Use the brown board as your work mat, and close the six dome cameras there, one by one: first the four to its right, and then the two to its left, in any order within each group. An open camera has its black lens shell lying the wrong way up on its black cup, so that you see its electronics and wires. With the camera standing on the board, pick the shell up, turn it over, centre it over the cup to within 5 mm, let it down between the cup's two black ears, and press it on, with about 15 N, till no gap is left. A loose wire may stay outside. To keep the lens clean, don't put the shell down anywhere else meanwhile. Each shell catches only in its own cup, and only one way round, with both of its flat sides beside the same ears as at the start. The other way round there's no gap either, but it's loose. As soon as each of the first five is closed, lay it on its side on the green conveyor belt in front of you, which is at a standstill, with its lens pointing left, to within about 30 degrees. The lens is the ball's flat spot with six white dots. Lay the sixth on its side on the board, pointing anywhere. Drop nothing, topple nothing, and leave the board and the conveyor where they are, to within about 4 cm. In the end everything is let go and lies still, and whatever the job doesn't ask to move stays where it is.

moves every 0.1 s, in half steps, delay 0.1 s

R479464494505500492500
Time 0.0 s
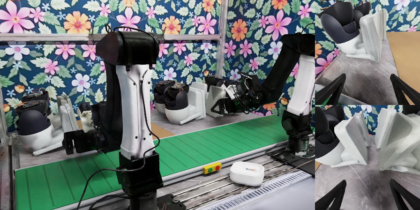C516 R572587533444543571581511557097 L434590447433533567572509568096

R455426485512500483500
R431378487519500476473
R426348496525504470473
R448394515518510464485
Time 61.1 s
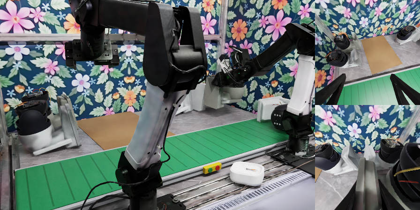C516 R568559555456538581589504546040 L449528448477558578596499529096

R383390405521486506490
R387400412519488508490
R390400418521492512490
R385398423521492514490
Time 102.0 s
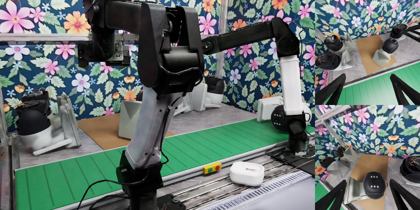C516 R498539511418539543555527579096 L458529452483558579597498522096

R532644387525500511500 L490492503
R519646395525504513491 L494494503
R514642407523508514491
R495632429522510516482
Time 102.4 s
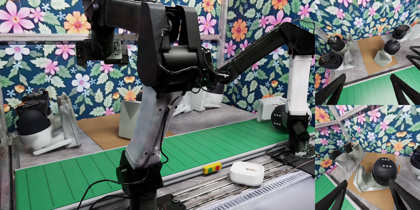C516 R502552488411517543546525585087 L456528452480558579597499525096

R482648444523512512483
R474642475521512506489
R474624495522512502500
R491594509515510496500
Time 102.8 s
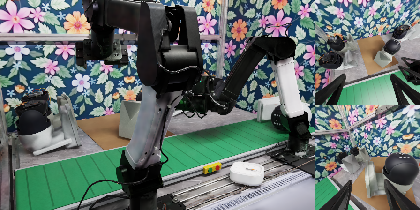C516 R496562480411500545543525587071 L456528452480558579597499525096

R499574508511508489500
R508578505506506481500
R508596505503504470500
R506614503502504464500
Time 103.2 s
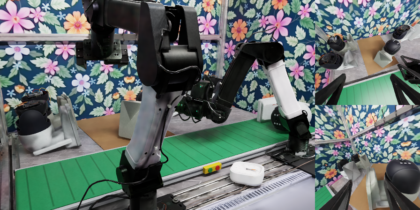C516 R494557481413486547543527586071 L456528452480558579597499525096

R504622502502502460500
R504618502502502460500
R506600501500502466500
R506570501499502474500
